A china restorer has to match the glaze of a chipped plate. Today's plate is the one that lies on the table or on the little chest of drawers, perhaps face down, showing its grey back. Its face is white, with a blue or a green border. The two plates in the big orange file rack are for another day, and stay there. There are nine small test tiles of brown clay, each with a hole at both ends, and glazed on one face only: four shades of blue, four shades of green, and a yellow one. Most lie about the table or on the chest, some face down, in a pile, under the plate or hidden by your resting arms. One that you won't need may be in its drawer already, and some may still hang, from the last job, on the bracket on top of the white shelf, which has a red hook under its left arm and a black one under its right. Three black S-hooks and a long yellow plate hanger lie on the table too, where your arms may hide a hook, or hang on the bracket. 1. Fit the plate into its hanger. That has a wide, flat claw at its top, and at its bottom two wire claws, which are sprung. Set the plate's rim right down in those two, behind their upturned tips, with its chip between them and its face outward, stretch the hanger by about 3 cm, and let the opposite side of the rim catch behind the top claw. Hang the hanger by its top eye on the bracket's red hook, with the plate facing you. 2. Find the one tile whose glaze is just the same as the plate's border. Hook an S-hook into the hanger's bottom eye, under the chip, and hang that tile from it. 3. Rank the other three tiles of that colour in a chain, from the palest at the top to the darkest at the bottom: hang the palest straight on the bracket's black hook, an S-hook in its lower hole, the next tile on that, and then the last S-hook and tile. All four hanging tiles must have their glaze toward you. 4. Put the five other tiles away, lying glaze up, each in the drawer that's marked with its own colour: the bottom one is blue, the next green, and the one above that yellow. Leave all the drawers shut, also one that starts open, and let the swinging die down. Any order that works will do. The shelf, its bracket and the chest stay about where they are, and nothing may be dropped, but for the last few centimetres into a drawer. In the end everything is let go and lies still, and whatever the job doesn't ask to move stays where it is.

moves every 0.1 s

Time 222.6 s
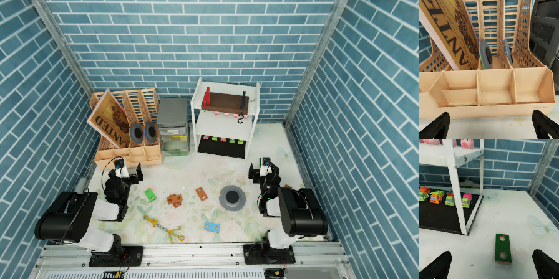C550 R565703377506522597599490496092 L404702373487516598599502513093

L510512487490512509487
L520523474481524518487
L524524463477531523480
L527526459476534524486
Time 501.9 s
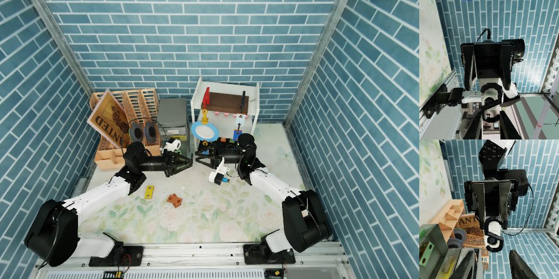C550 R487654353400500498500400501041 L486654343600499503499400501021

R492496504
R492495503
R491495503502500500500
R491495503
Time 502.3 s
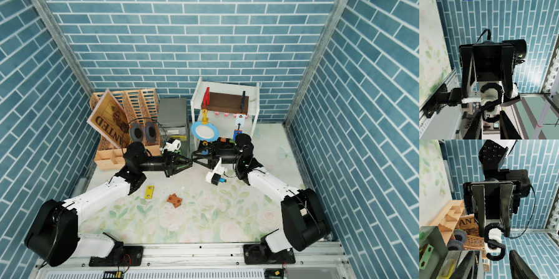C550 R485654353400500498500400501041 L486654343600499503499400501021

R494495504
R496494504
R498493504
R499493503
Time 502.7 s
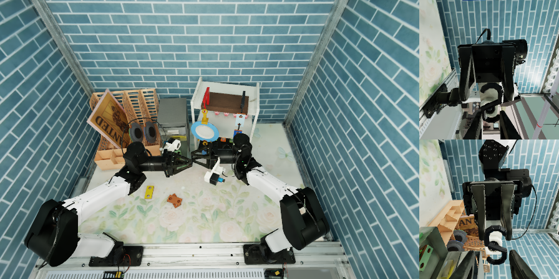C550 R483655353400500498500400502041 L485654343600499503499400501021

R499494503
R499495503
R499496502502500501495
R500498501501500500495
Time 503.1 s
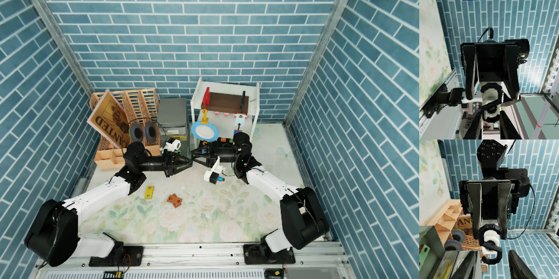C550 R483653354400500498500400500039 L485654343600499503499400501021

R500500500500500500491
R500499500500500500491
R500499500500500500491
R500499500500500500491
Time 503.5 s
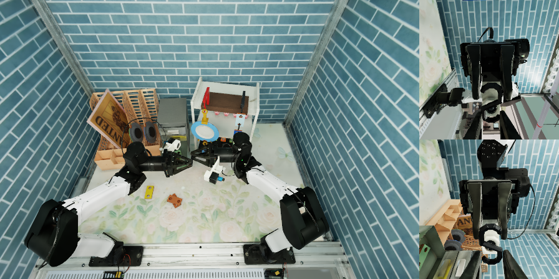C550 R483653354400500498500400500025 L485654343600499503499400501021

R500499500500500500491
R500500500500500500491
R500500500500500500491
R500500500500500500495
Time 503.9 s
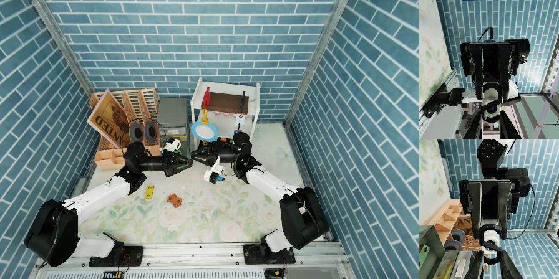C550 R483653354400500498500400500021 L485654343600499503499400501021

R500500500500500500495
R500500500500500500495
R500500500500500500506
hold
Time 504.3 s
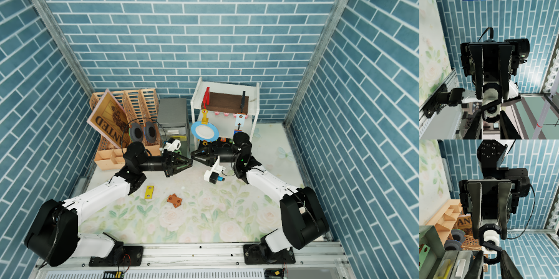C550 R483653354400500498500400500021 L485654343600499503499400501021

hold
L500500500500500500518
L501500500500500500518
L501500500500500500511
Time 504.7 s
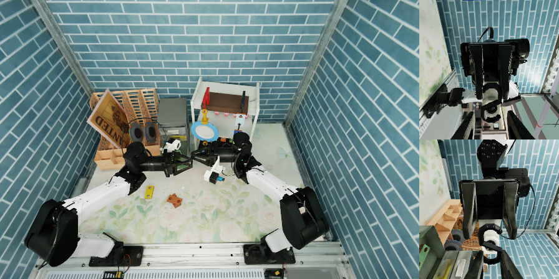C550 R483653354400500498500400500021 L485654343600499503499400501038

hold
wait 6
L483505499498501502500
L466511498497501503500
R500498499500499501500 L457523497491494511500
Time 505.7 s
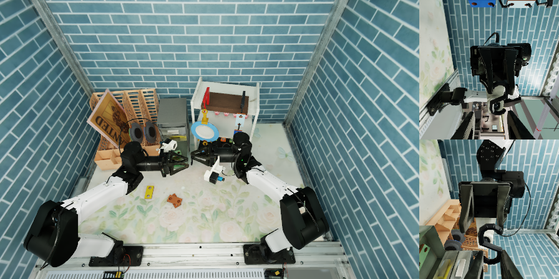C550 R483653354400500498500400500021 L480657346600502507502400506038

R500497498 L458530492488490518500
R517500501493500503500 L472534486484487524509
R533503504487502504500 L480541488481484528509
R545512508475505506500 L484544493479481531509
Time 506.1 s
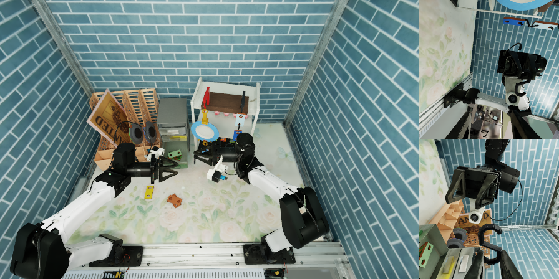C550 R488655356400498501502400508021 L471666344595524518520405523047

R550518508466507507500 L484544495478479532505
R547518508462507509500 L484543494479478532506
R544517510460507510500 L482541494480477532500
R543519517458507510500 L480540495480476532500
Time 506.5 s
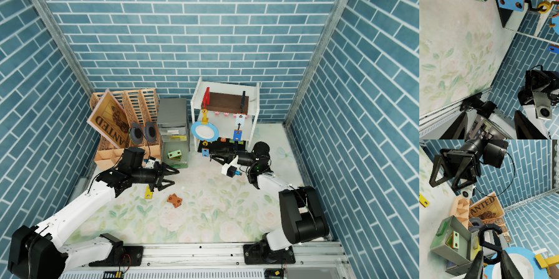C550 R503662362401494514512410543021 L469680342578557526541422548053

R541523521456508510500 L479538496480475531500
R540524524455508509500 L479538497479475531500
R539525525455508509500 L478540496478474531500
R538526526455508509500 L478539496479474531500
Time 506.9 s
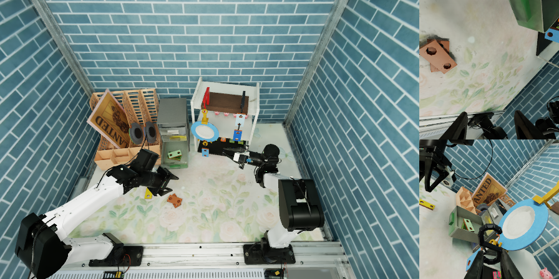C550 R517670371404495528525437573021 L466693341552582524548449571053

R536525528456509510500 L478537494479474531500
R533519528461508509500 L478536493480475532500
R530515526467507508500 L478535492480475532500
R520511517477505505500 L480534492481477530500
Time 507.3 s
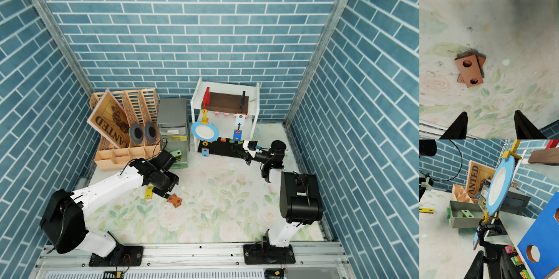C550 R526674380408499538536464586021 L463705340526596514544475587053

R510509507484502504500 L482532492481480529500
R503508500490500502500 L484519492487486521500
R502505499494500502500 L487506492493491513500
R503504499496500501500 L488496491497495507500
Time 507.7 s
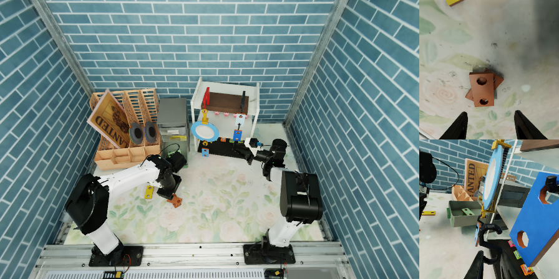C550 R528676382408501540538475589021 L461715340504600502532497595053

R503503500497500501500 L491493493498497505500
R502503500 L492493494498498504500
R502502499 L493493494499498504500
L495494495499499503500
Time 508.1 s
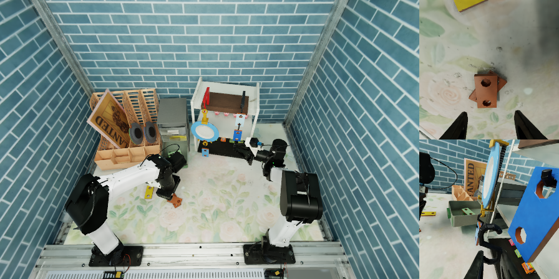C550 R529677382408502540539477589021 L459714339501600500530499595053

L496495496
L498495498
L499497499
L501498500
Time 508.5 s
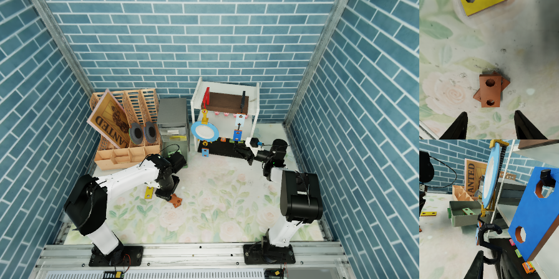C550 R529677382408502540538477589021 L458713338499600500530500595053

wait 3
R499500505501502500500
R499500509501504501500
R499500509501504501500
R499500508501503500500
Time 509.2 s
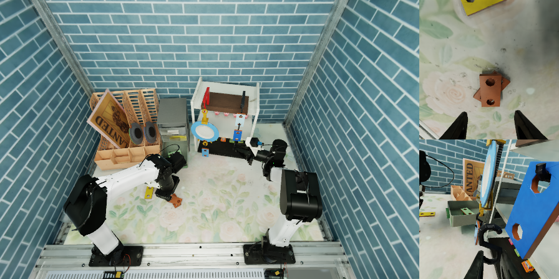C550 R529677383409501541540478589021 L459713338499600500530500595053

R501498508
R504498510
R505498513
R504498514
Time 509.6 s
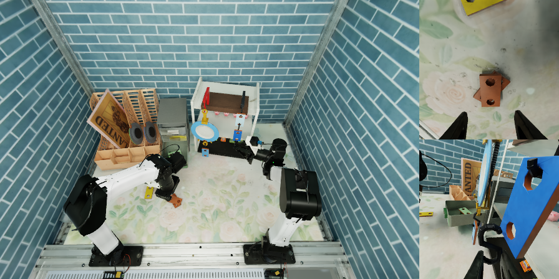C550 R529677385409501542540478589021 L459713338499600500530500595053

R505497514
R505497513
R505497512
R505498512
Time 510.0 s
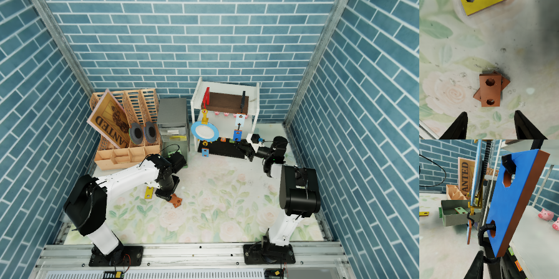C550 R531677388410501543541478588021 L459713338500600500530500595053

R504498509
R502498507502500500500
R501498504
R500499503
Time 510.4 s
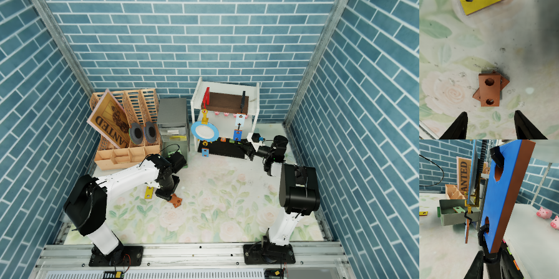C550 R532678389410501543541479589021 L459713339500600500530500595053

R500499503503500499500
R499500502503500499500
R499502502503500499500
R499502502503500499500
R499501502503500499500
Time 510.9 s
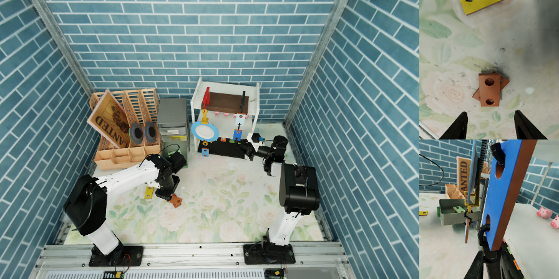C550 R532678390410501543541479588021 L459713339500600500530500595053

hold
hold
hold
hold
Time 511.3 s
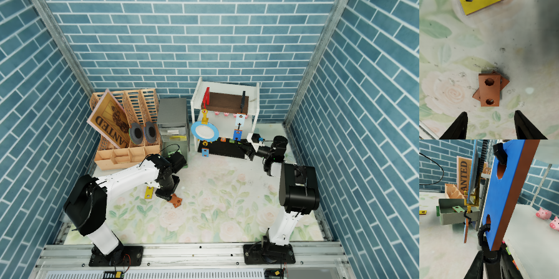C550 R532678390410501543541477588021 L459713339500600500530500595053

hold
hold
hold
R501501501499501500532
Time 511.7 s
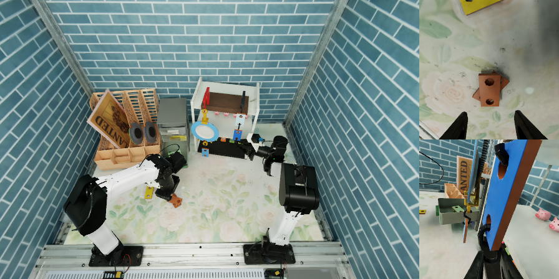C550 R532678390410501543541476588027 L459713339500600500530500595053

R501501501499501501532
R500500501499500501519
hold
R500498499
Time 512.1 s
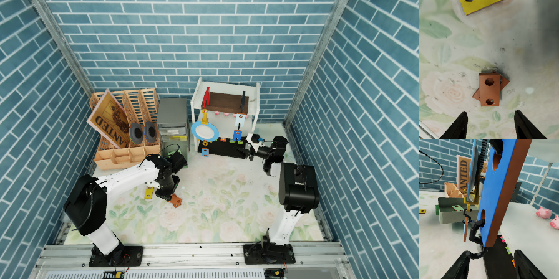C550 R532679390410501543541477588052 L459713339500600500530500595053

R500497500
R500497499
R500498499
hold
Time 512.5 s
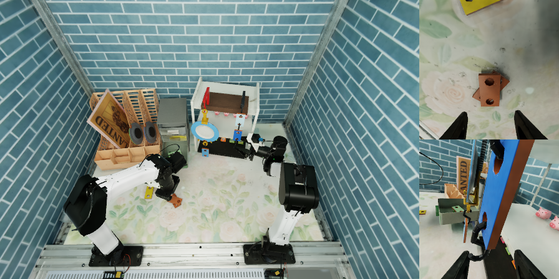C550 R532679390410501543541477588052 L459713339500600500530500595053

hold
hold
L501511502501500500500
L503520504502500499500
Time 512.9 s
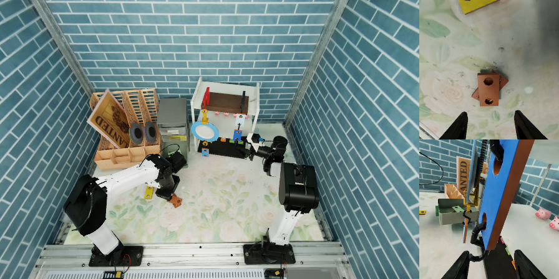C550 R532678390410501543541477588052 L459713339501600501530498595053

L504527504
L501524501
L499522500
L498519499
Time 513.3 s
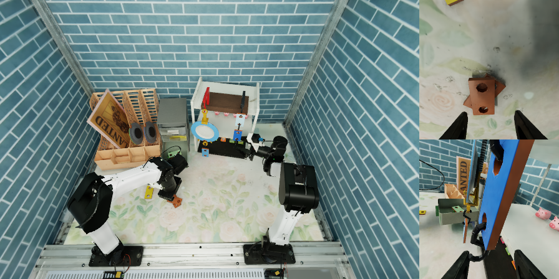C550 R532678390410501543541477588052 L461718340502600503530497595053

L496520497
L496520496
L496518496
L496515496
